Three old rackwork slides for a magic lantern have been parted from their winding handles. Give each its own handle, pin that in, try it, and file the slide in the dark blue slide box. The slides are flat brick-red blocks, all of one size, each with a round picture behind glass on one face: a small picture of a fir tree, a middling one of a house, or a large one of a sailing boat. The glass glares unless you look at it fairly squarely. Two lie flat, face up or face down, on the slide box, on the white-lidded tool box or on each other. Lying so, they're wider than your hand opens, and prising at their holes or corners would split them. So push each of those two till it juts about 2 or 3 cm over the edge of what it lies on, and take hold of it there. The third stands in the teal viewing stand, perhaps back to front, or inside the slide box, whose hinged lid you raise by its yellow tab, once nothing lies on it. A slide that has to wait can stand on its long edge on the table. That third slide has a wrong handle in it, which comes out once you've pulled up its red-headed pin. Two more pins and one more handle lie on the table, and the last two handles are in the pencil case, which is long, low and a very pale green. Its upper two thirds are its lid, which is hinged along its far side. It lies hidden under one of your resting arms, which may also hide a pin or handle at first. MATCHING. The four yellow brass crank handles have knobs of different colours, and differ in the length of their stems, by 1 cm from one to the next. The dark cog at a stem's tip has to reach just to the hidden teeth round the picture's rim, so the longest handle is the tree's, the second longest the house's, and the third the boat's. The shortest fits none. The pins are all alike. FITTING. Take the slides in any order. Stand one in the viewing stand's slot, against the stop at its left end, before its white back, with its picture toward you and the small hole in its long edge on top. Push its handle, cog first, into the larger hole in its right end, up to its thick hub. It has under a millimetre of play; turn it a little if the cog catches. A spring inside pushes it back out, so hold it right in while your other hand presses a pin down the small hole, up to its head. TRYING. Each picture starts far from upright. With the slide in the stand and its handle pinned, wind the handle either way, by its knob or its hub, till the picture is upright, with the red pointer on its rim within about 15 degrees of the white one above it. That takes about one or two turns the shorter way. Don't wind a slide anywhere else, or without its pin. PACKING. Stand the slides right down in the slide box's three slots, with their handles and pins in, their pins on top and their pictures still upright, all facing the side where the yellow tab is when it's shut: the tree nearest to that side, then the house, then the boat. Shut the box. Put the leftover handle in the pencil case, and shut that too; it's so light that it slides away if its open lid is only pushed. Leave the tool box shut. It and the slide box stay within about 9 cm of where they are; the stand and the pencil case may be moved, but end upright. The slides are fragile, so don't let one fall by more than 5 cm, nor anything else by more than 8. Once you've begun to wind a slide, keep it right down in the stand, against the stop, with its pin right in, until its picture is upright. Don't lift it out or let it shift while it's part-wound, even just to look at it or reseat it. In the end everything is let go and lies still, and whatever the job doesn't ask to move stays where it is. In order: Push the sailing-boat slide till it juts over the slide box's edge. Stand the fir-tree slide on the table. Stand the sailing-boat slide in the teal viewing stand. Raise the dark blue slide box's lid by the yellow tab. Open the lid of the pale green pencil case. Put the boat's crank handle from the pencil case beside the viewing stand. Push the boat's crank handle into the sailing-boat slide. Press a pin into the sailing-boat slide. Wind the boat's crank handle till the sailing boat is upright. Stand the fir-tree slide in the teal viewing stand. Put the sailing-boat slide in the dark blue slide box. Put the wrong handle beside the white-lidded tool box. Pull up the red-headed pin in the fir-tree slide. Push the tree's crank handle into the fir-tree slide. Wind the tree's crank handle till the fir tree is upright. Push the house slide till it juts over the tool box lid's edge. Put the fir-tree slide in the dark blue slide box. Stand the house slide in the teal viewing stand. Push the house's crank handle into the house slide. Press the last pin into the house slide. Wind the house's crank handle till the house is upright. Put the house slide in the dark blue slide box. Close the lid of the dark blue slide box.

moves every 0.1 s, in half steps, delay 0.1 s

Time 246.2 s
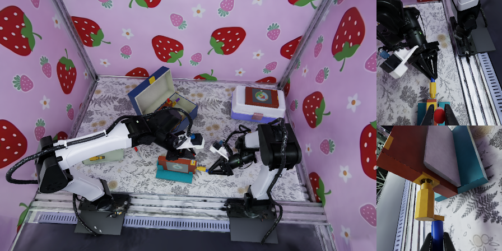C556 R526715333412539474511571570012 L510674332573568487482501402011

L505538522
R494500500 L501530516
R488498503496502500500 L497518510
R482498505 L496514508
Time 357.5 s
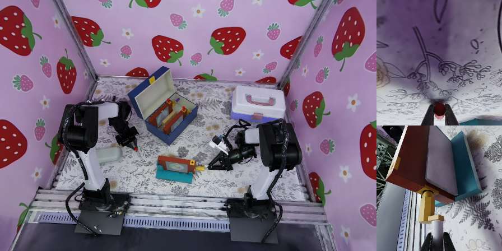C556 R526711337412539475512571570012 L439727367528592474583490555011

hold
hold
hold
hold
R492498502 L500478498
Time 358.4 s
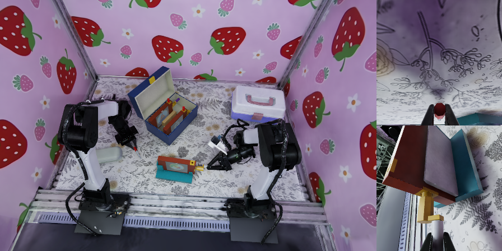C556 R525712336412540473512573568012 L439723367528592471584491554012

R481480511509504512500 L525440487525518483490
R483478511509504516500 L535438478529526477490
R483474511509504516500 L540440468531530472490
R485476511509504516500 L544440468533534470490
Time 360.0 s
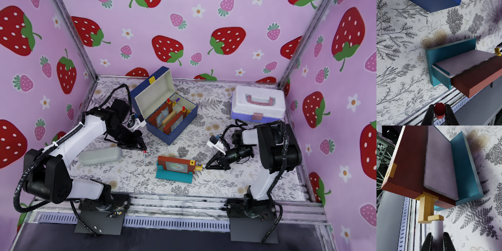C556 R523712337412540474512572569012 L459693349555583493580446475012

R487478511507502516500 L555450481540544466490
R487478511507502514500 L555452485540544464490
R487478511507502514500 L557452485540544464490
R487478511507502514500 L557450485540544462490
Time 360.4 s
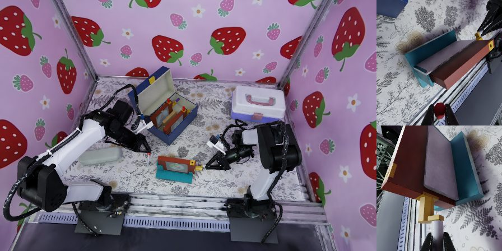C556 R523712337412540474512572569012 L465688345562578492567443452012

R486478509507502514500 L559450485542544462490
R487478511507504514500 L559450487542544460490
R487478511507504514500 L561450487542544460490
R486478509507502514500 L561450487542544460490
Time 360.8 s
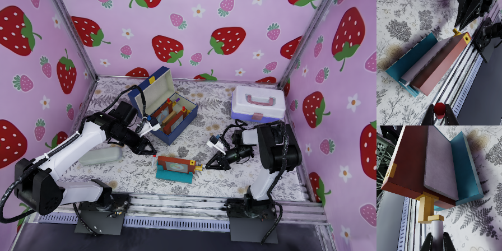C556 R523712337412540474512571569012 L472684341568573489548444432012

R486478509507502514500 L563450487542546458490
R486478509507502514500 L563450487542546458490
R486478509505502514500 L566450489542546456490
R486478509505504514500 L570454490542546456490
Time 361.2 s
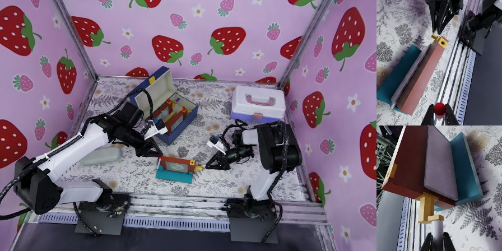C556 R523712337412540474512571569012 L479681337573566483526451417011

R486478509505504514500 L572454492542544454490
R486478509505502514500 L574454494542544452490
R486478509505502514500 L574452494542544452490
R486478509505502514500 L578456496542544450490
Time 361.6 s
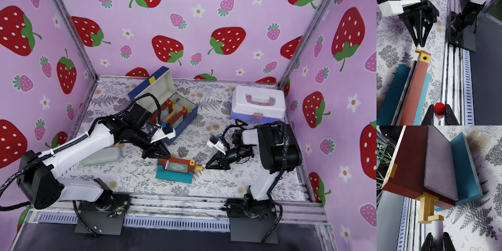C556 R523712337412540474512571569012 L487680335576560476502461408011

R486478509505502514500 L580458498542544450490
R486478509505502514500 L580458504541542448490
R486478509505502514500 L575456508540538450490
R486478509505504514500 L569452511538532452490
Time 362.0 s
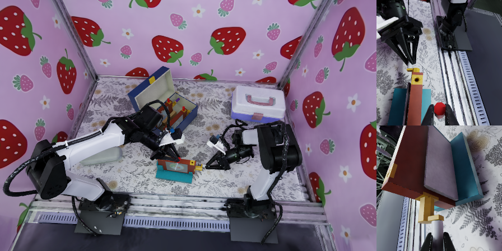C556 R523712337412540474512571569012 L496682333577555467480472406011

R486478509505504514500 L551446509530522458490
R486478509505502514500 L543450512526518463490
R486478509505502514500 L539454514522516465490
R486478509505502514500 L539460514520514467490
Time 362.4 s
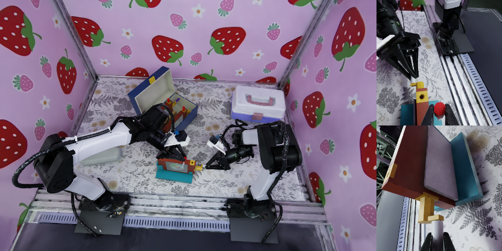C556 R523712337412540474512571569012 L501682334579551465469483406011

R486478509505502514500 L537460512518514469490
R486478509505504514500 L535458510518514469490
R486478509505504514500 L535458510518514469490
R486478509505502514500 L535458510518512469490
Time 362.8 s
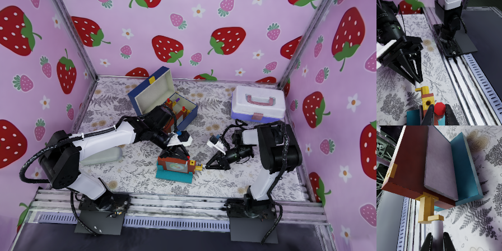C556 R523712337412540474512571569012 L504684335579550464466487407011

R486478509505502514500 L531456510519510471490
R486478509505502514500 L527452513517508473490
R486478509505502514500 L523452513517506473490
R486478509505502514500 L523452513515506473490
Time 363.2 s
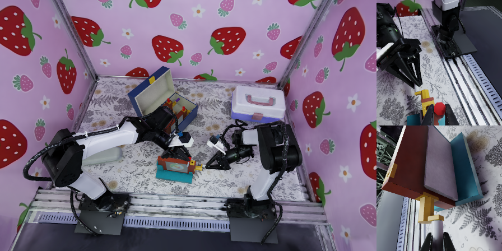C556 R523712337412540475512571569012 L505684335579549462463489408012

R486478509505502514500 L523452513515506475490
R486478509505502514500 L523452513515506475490
R486478509505502514500 L521456513515504477490
R486478509505504514500 L517466513513504479490
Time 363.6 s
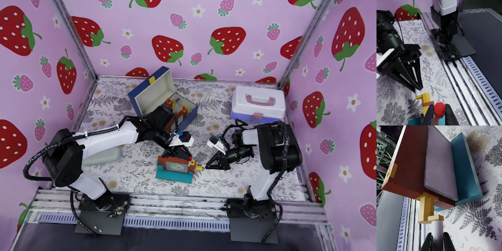C556 R523712337412540475512571569012 L506682334580546461461491408011

R486478509505502514500 L513476513511500485490
R486478509505502514500 L509482514511500489490
R486478509505502514500 L503490510506498496490
R486478509505504514500 L496500502
